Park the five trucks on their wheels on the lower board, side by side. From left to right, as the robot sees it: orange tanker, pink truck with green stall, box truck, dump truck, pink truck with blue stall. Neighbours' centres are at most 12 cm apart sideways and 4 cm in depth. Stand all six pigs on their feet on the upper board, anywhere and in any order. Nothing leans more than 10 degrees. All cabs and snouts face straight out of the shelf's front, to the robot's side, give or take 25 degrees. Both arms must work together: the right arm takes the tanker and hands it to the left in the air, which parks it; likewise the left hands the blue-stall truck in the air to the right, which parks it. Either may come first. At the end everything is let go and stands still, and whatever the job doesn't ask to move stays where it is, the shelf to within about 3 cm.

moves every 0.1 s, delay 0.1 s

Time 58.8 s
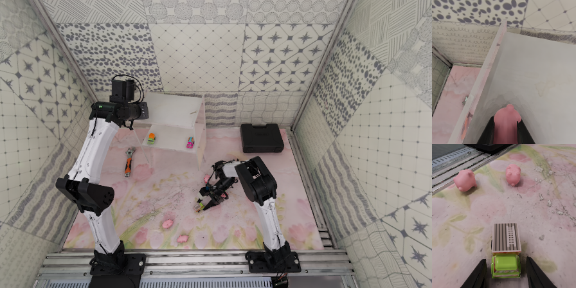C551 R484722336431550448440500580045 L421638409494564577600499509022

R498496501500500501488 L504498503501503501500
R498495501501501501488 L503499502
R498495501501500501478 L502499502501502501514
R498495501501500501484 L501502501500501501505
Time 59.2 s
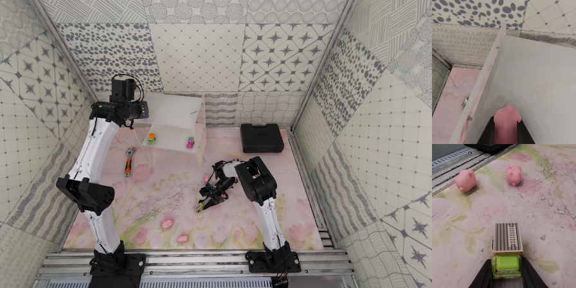C551 R484722336431550448440500580032 L421637410494563577600499509025

R497495501501500501490 L501502501500501501528
R497495501501500501490 L500502501500501501524
R497491500501500501490 L500502500500501501515
R498487501 L500502500
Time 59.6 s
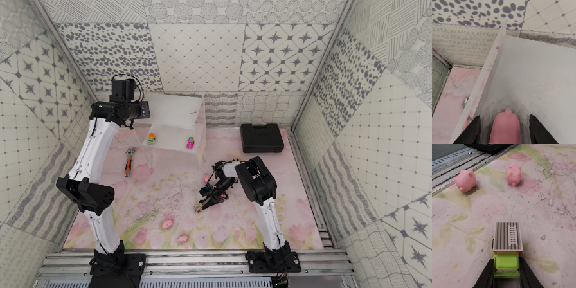C551 R484722336431550448440500580029 L421637410494563577600499509054

R498476502 L501501497
R498465503 L501499493499500502500
R499455506502501497490 L503495484
R501450509504502492490 L505490474498500502500
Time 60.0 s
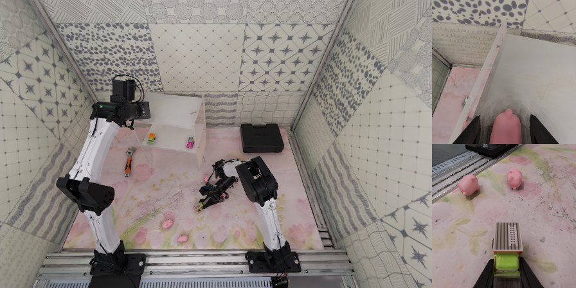C551 R484719336431550448440501580029 L421638410493563577600499509055

R500449525510512479490 L504483461498500502500
R499451539516521468490 L504474452498500502500
R489451547520529467490 L503468448
R481453550521535470490 L501467448500499501500
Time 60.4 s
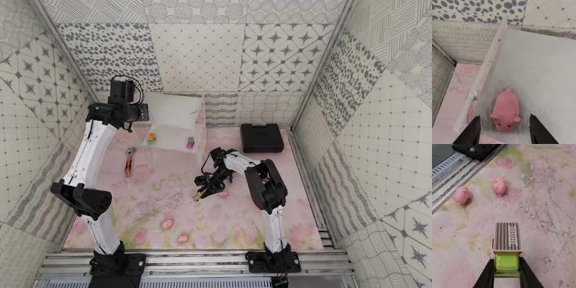C551 R482703344436566461449501586029 L422634401492564576600502509055

R476460547519541476490 L501469451
R473463547518545481490 L501472453
R469464547517549488490 L500477465500500499500
R465460548519551494490 L500483475501500499500
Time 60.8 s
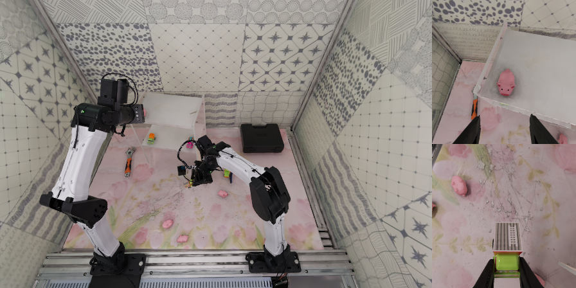C551 R474693353448585491478497597029 L423624390491563577600502510055

R462459548519552501490 L500492485
R460460548520552505490 L501496490500501499500
R460465549520554510490 L501497493
R461469550520556514490 L501497494
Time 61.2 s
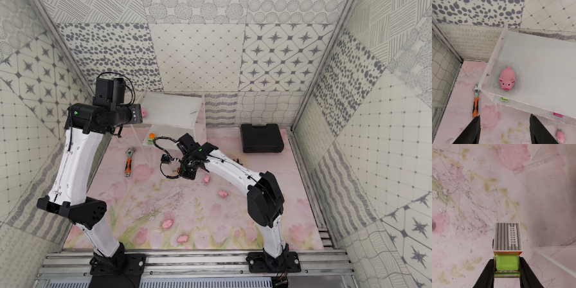C551 R461683361456586525519482597029 L423622387491563578599502510055

R464470548521556519490 L502497494
R466467547523556523490 L503497494
R470466545525555527490 L503497494
R474466543527555529490 L503497494
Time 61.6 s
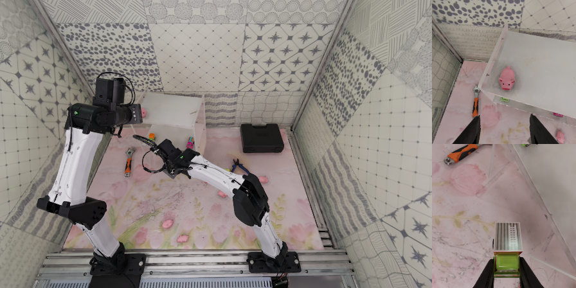C551 R449681370467577554562474574029 L423622387491563578599502510055

R480471538528553530490 L503497494
R486473534529551531490 L503497494
R493477527528545529490 L502497495
R498477523527540526490 L501499496
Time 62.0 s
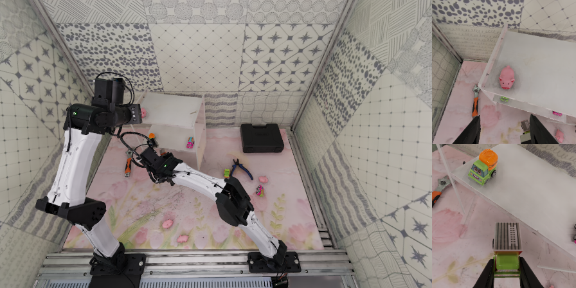C551 R442681378484560579591478535029 L423621386492562578600501510055

R501475518524531522490 L501501499
R502474514521524519490 L501502500
R503474509516517514490 L501501501
R501475506513512512490
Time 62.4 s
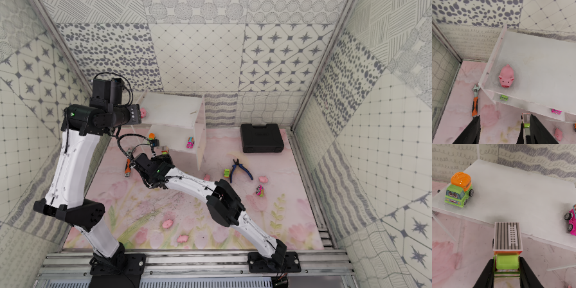C551 R441681383498547588599488509029 L423621385493562578600500509055

R499477505511509509490
R499481503510507507490
R498482503509506507490
R497483503509506506490
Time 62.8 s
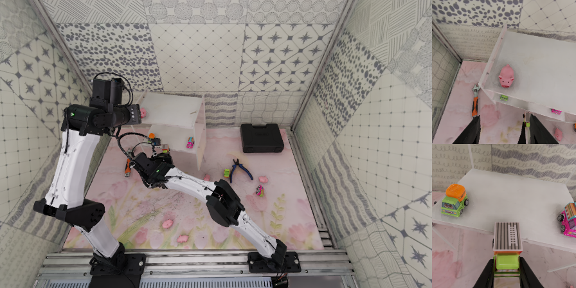C551 R442679384500543590600491504029 L423621385493562578600500509055

R497485502508505505490
R499488502506504504490
R501493502504502502490 L500502501
R502497502 L500502502
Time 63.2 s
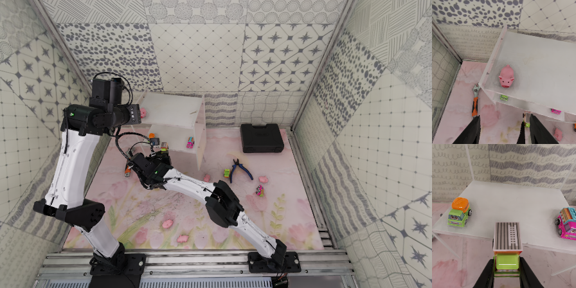C551 R441675384502537593600496500029 L423620385493562578600500509055

L500502502
R502503500 L500503502
R502502500 L500502501
hold
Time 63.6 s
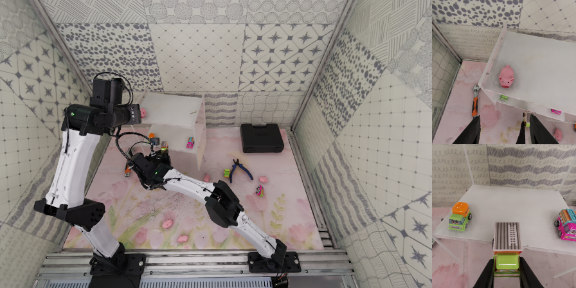C551 R441675384502536593600498498029 L423621386493562578600500509055

hold
hold
hold
R501498500
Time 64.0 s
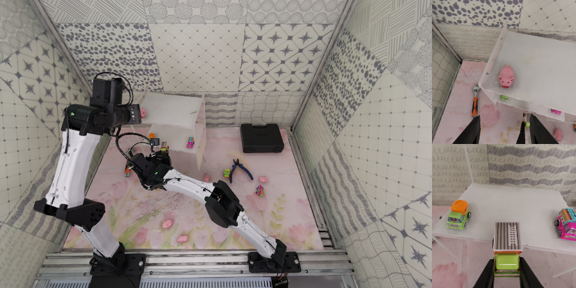C551 R441676384503536593600496499029 L423621386493562578600500509055

R500498500
R500498499
R500497499
R500497499
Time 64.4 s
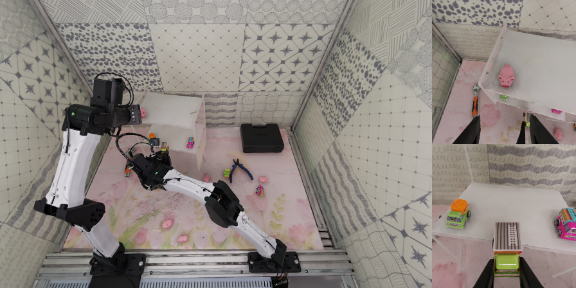C551 R441676384503536593600496499029 L423621386493563578600501509055

R500497500
R500497500
R500497500
R500496499
R500496499
R502497509500500502490
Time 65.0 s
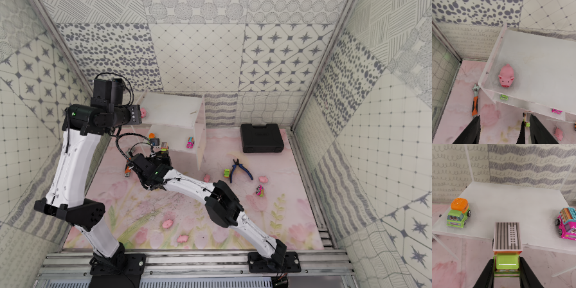C551 R441676384502537593600496499028 L423621386493563578600501509055

R503498519499499503490
R502499528500498504490
R503498536501499505490
R502499538502499506490
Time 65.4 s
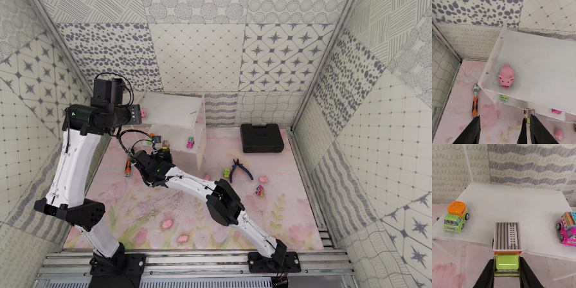C551 R442675388501538592600497501028 L423621386493563578600501509055

R498505536502498505490
R496518531
R495528528499498499490
R495531524499499498490
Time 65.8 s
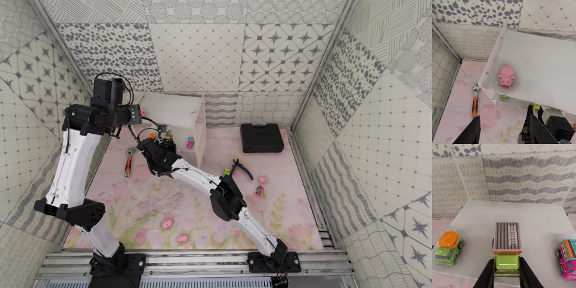C551 R444670397498535594600504500028 L423621386493562578600501509055

R499532524498500497490
R503532521498500497490
R505531519497500496490
R505532517497501496490
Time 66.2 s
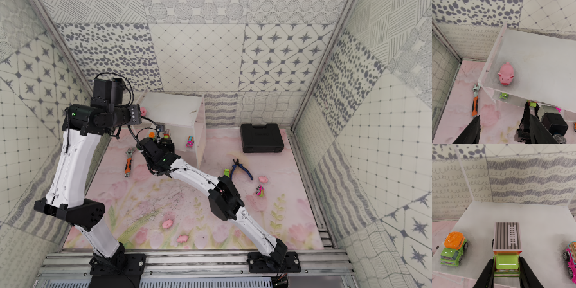C551 R442670399497534594600505502028 L423621386493562578600501509055

R504531515497501496490
R504531514497501496509
R503531512497502496500
R503531511497502496522
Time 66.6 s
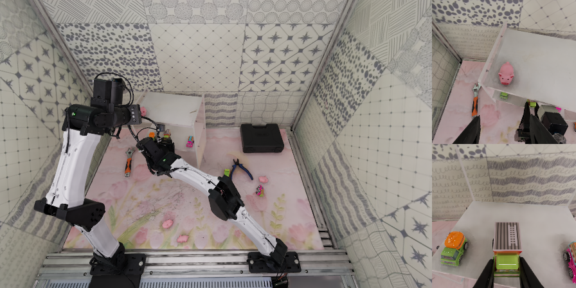C551 R442670399497534594600504502029 L423621386493562578600501509055

R503531511497502496521
R502531510497502496513
R502531510497502496500
R502530506498502496500
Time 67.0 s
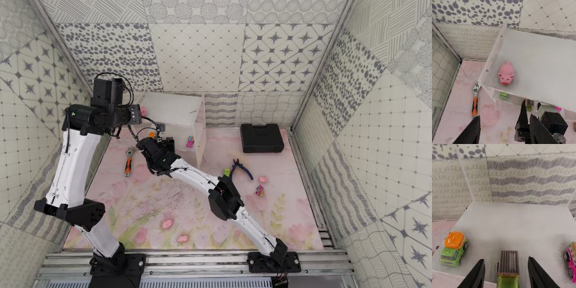C551 R442670399497534594600504502049 L423621386493562578600501509055

R502529502498502496500
R500526492498502497500
R499516482500503499500 L501500499499500499500
R499502470502503501500 L504506498497498497500
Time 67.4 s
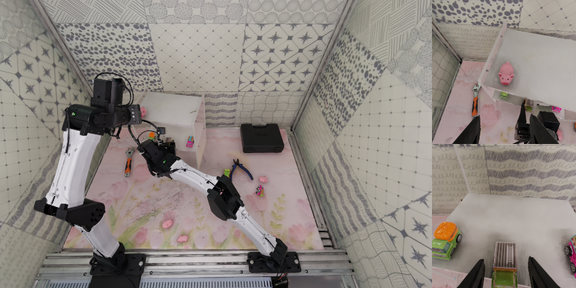C551 R443676398499537593600499501050 L423621386493562578600501509055

R499487460504504504500 L507512496495497494500
R511486452505507503500 L516527491489494489500
R526495451504511501500 L523541487484491485500
R548512457505516498500 L534558480477486482500
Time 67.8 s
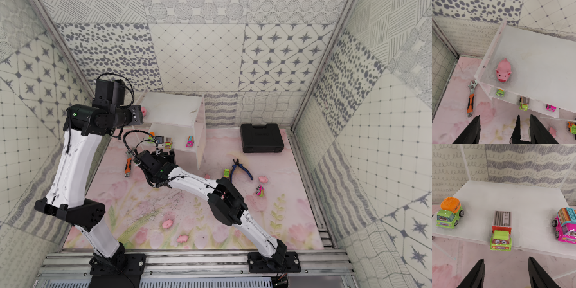C551 R445677385501538593600497500050 L426623384494565576599494512055

R562522463505520498500 L541568475473481481500
R568525463507521503511 L546574471472477482500
R566519460509520510511 L548579469471474485500
R563521459505516514511 L548579469472471488500
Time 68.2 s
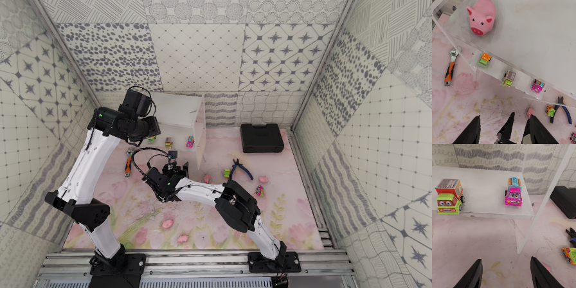C551 R464685372516537592599493485057 L440640377498581559594481528055

R561525460501513516506 L548575471475470490500
R563533465496512513500 L548575473477469492506
R564542468492511508500 L548575474477469493506
R559545470489509505500 L549575480478468493507
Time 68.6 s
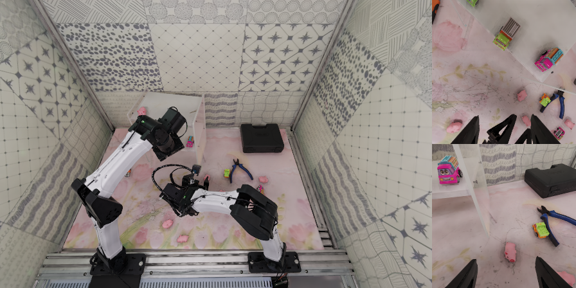C551 R486692360523540589596504473065 L458661370496592539582481554059

R557545471488508502500 L549577484478468493505
R546536476489507501500 L547577492478468491500
R538528482491507500500 L548574499479467488500
R524519489494505500500 L544567506480469485500
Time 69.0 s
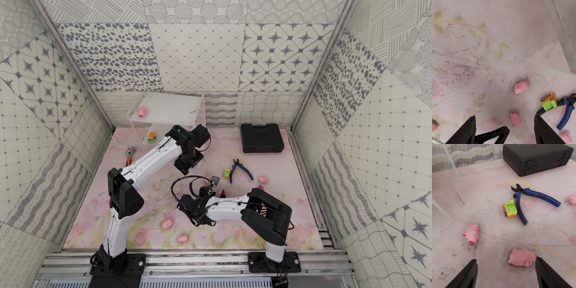C551 R502703351527550582594503466065 L475685367496598518563488577064

R516514492496504499500 L539564510480470484500
R510509496497503498500 L529553510481475485500
R508507497498502498500 L520543511483478487500
R507506498499501497500 L511528506487485491500
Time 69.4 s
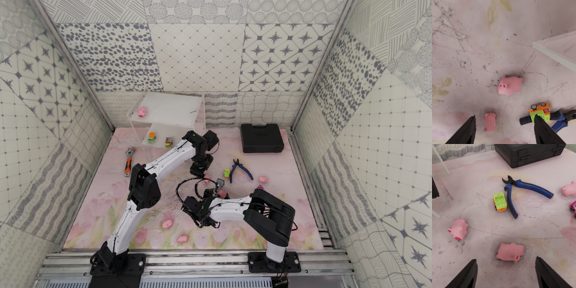C551 R506706349528554579593504464065 L488704372509600504539493592064

R507505499499501497500 L506518500489490495500
R506505499499501497500 L502511495492494498500
R505504500499501497500 L499510493493496500500
R505504499499501497500 L495511492493497502500
